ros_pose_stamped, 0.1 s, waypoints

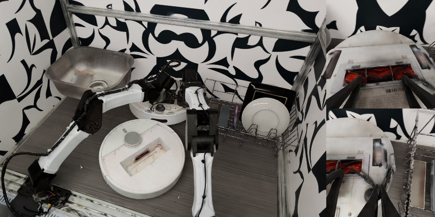R 570 -113 103, 57 14 -81, 20 -98 -2, 5. L 577 14 109, 75 10 -65, 12 -99 0, 82. Camera -285 -271 892, 68 23 -69, 31 -95 0
right_pose: {position: {x: 0.5703, y: -0.1130, z: 0.1035}, orientation: {x: -0.947, y: -0.093, z: -0.305, w: 0.042}}
right_gripper: {position: 0.0046}
left_pose: {position: {x: 0.5769, y: 0.0144, z: 0.1088}, orientation: {x: -0.906, y: -0.057, z: -0.418, w: 0.026}}
left_gripper: {position: 0.0822}

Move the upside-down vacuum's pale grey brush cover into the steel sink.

right_pose: {position: {x: 0.5770, y: -0.1115, z: 0.0794}, orientation: {x: -0.947, y: -0.089, z: -0.304, w: 0.042}}
right_gripper: {position: 0.0042}
left_pose: {position: {x: 0.5781, y: 0.0162, z: 0.0949}, orientation: {x: -0.909, y: -0.051, z: -0.414, w: 0.024}}
left_gripper: {position: 0.0829}
